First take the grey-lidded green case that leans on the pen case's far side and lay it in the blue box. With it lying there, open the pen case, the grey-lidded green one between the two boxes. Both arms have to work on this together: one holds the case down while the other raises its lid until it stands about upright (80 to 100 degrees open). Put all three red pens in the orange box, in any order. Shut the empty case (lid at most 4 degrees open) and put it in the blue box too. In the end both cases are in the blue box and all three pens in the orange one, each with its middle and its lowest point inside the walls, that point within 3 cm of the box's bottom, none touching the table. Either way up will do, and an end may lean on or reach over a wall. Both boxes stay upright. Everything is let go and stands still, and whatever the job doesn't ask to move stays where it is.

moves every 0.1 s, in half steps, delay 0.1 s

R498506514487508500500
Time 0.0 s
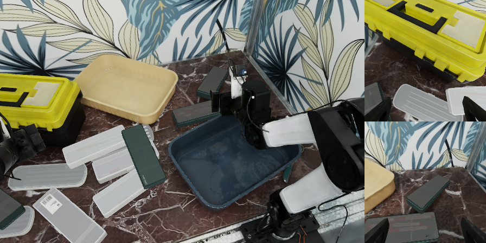C550 R535639407474530592597503526096 L397632348467562571588494546095

R495510528475516500500
R491512541464522501500
R492514546459526504500
R499528537453530502500
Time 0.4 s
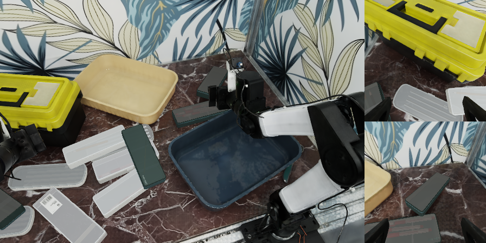C550 R533639412479538590598506520096 L397632348467562571588494546095

R503540532449530501500
R504542528448530500500
R502540526449532501500
R503538524449532501500
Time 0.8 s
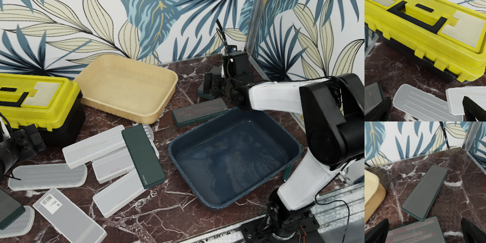C550 R532641420489557582599510506096 L397632348467562571588494546095

R502538521450530499500
R502536521448530498500
R502536520448530498500
R505534516448532498500
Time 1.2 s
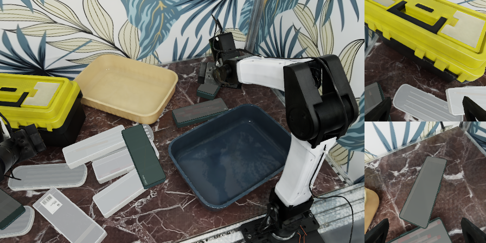C550 R530644427497573568599512491096 L397632348467562571588494546095

R508536513448532498500
R511538512447532496500
R510538509447530496500
R516534497458524495500
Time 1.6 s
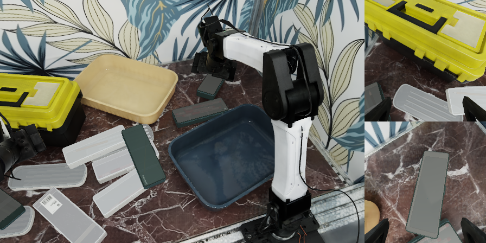C550 R527647435504585552597510477096 L397632348467562571588494546095

R518532489461520496490
R517528484468516496490
R509520499473512498494
R509520497475510499500
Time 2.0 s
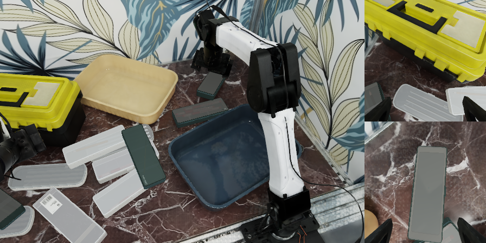C550 R527649438508592539594505468086 L397632348467562571588494546095

R510522495478510497500
R510520495480510498500
R510522495480510498500
R509520497480508498500
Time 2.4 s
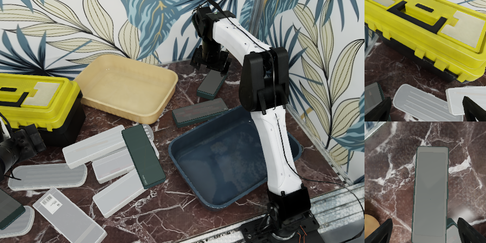C550 R527650441509594534593504464086 L397632348467562571588494546095

R511520491482508497500
R514520481484506497500
R514518475485504495500
R512514481489504496500
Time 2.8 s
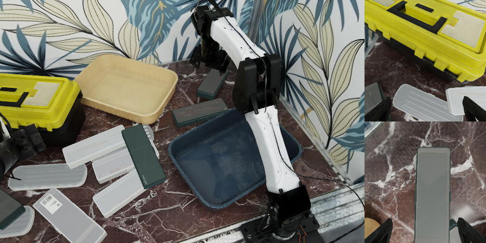C550 R526651442510595530593503462086 L397632348467562571588494546095

R511512485490504497500
R509510490492504498500
R508510494494502498500
R508508496
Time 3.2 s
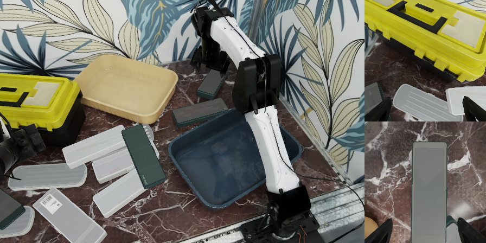C550 R527652440511596527592501461086 L397632348467562571588494546095

R506508495
R503506497
R501506498
R499504497
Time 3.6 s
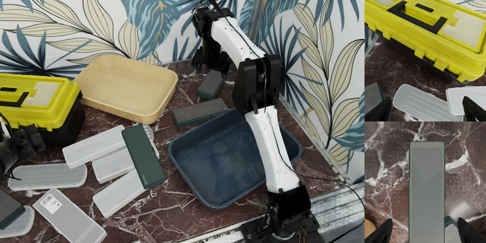C550 R528652440511596526592500461086 L397632348467562571588494546095

hold
hold
hold
R497496501
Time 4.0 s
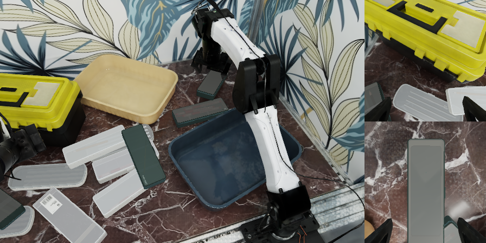C550 R528653440511596525592499461086 L397632348467562571588494546095

R499496502
R505518510
R509536518502502501500
R511534518
R509530524506502502500
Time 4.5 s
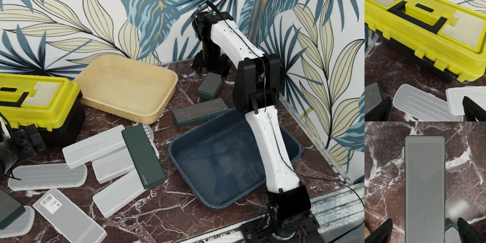C550 R529657440512597523592498460086 L397632348467562571588494546095

R506530527508502502500
R505534523
R502524520
R502520520
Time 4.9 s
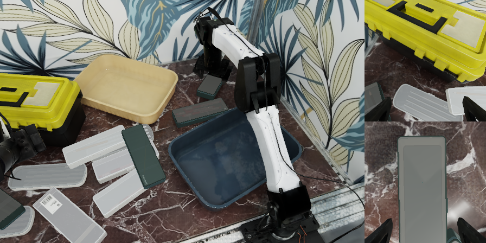C550 R530661442512596524591499459086 L397632348467562571588494546095

R500518519
R502522515
R504526514
R505528512
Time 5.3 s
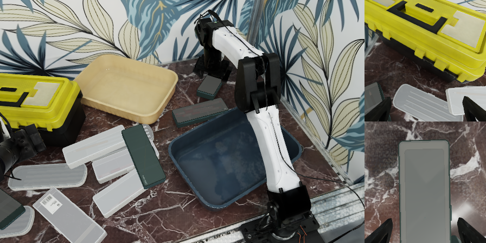C550 R530663443511596526591500458086 L397632348467562571588494546095

R505528512
R503520509
R502514507
R500510506
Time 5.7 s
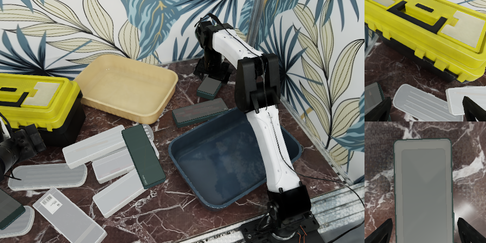C550 R531666444512596526591500458086 L397632348467563571588494546095

R500508506
R503508505
R503506505
R501506504
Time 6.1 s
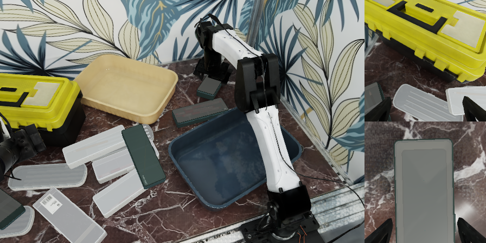C550 R531666444511596526591501458086 L397632348467563571588494546095

R501506503
R500506500
hold
hold
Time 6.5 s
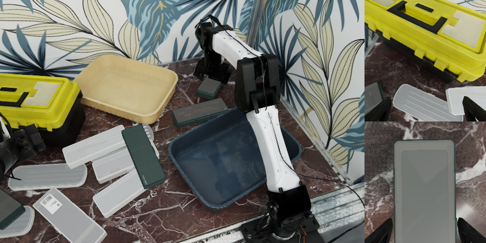C550 R531667445511596526591500459086 L397632348467563571588494546095

hold
hold
R500496500500500500472
R500496500500500500472
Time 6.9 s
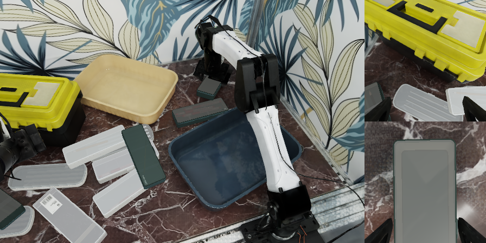C550 R531667445511596526591500459079 L397632348467563571588494546095

R500496500500500500485
R500496500500500500492
R500496500500500500492
R500496500500500500492
R501462498
R501426496503502499490
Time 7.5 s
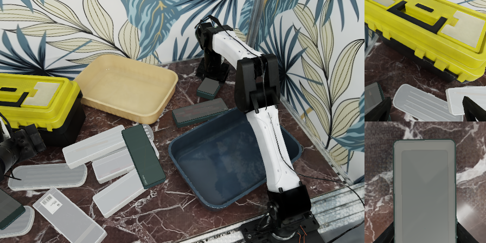C550 R531667445511596526591500459067 L397632348467563571588494546095

R501390484506504500490
R504374466508508500490
R507368445507510498490
R509340444515514500490
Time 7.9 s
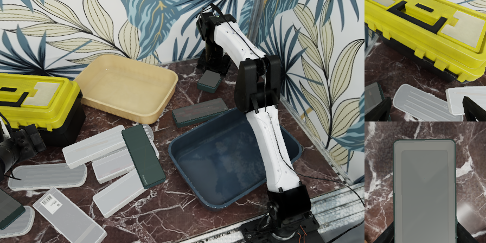C550 R531657443511596526591501458067 L397632348467563571588494546095

R504362459517510499490
R500402473513508500490
R499450483507506498490
R501474490505504497490
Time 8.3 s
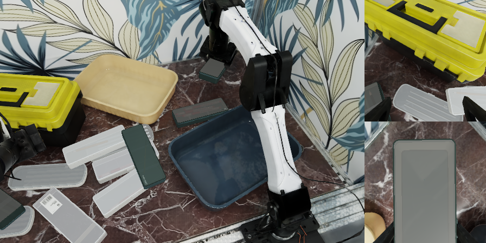C550 R532641439511595531589504455067 L397632348467563571588494546095

R500480494505504497490
R499478496505502497490
R496470501509502499490
R497470501509502499490
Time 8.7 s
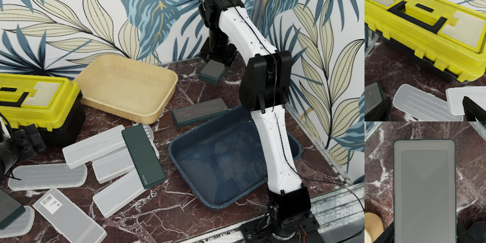C550 R532641437513595529589502454067 L397632348467563571588494546095

R497472501508500500490
R501474503506500502490
R501484503
R501496503
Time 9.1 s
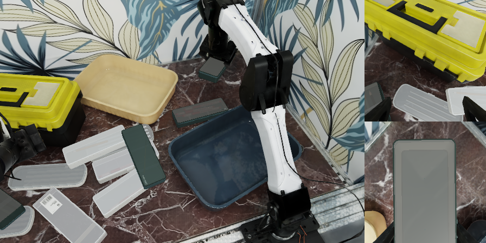C550 R532638437513594532589504454067 L397632348467563571588494546095

R503508499
R503510499
R502510501
R502510501
R502508501
R500508500
R497508501
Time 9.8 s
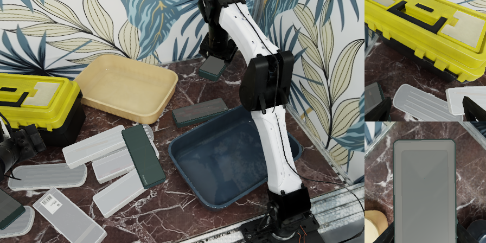C550 R532637437513594533589504454067 L397632348467563571588494546095

R497510501
R499510502
R499510502
R497510501
R497510501
R497508501
R501508471500506500490
R502508440501514498490
R505496416503520497490
R495454448516516501490
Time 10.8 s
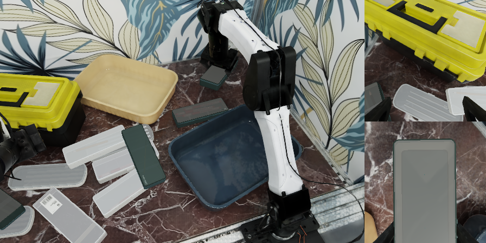C550 R534645430516596523587497451067 L397632348467563571588494546095

R493438456525518501490
R502448446523522501490
R510468419514524496490
R508472440511520497490
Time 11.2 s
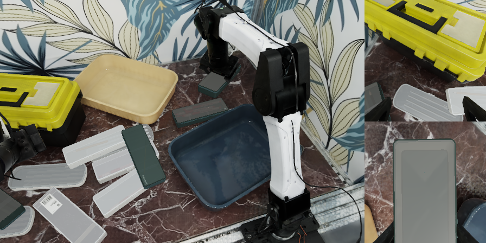C550 R533641420518595526583499445067 L397632348467563571588494546095

R505468443513520498490
R510472436513524498490
R512476414512526495490
R511472432511520497490
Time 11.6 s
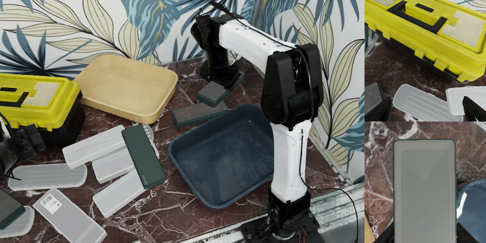C550 R533641409522594525578498438067 L397632348467563571588494546095

R510470434511522497490
R516476428510524495490
R518482407508526494490
R517482426508520494490
